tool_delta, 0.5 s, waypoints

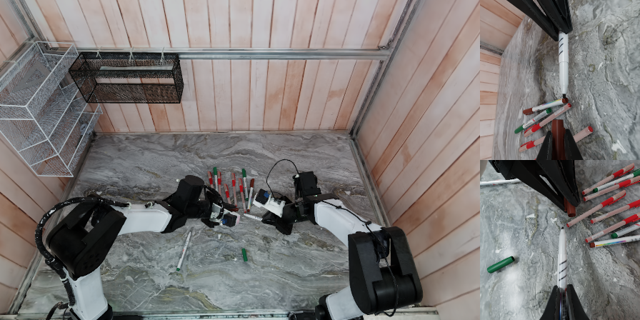R 84 798 417, -65 73 20, 32 3 95, 9. L -25 808 460, 79 53 30, -19 69 -69, 12. Camera 878, 0 77 64, 100 0 0

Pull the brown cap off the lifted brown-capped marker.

R503500501500501499491 L501503487499503501488
